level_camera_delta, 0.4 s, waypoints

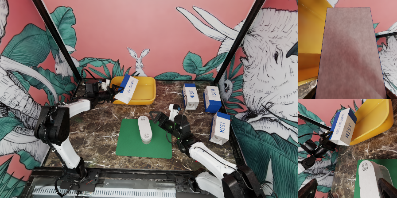R 37 679 396, -65 26 71, 48 87 13, 95. L -187 707 592, 78 34 53, 43 -90 -5, 79. Camera 878, 0 80 60, 100 0 0

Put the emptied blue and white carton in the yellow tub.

R524525443513512455500 L474499522505493544496
